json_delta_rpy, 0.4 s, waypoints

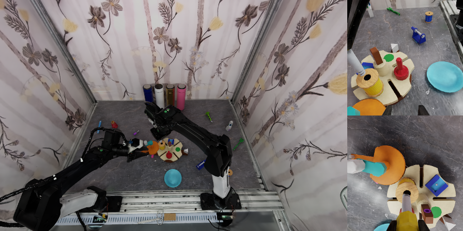R 286 1 199, 23 16 -96, 61 -79 1, 20. L 210 78 161, 10 -92 -39, -99 -7 -8, 25. Camera -141 -59 877, 64 -1 -77, -2 -100 0

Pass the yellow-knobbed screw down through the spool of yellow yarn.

{"right": {"position": {"x": -0.3, "y": -1.0, "z": -4.9}, "rotation": {"roll": -0.5, "pitch": 0.4, "yaw": 0.0}, "grip": 0.00}, "left": {"position": {"x": 0.0, "y": 0.0, "z": -0.2}}}
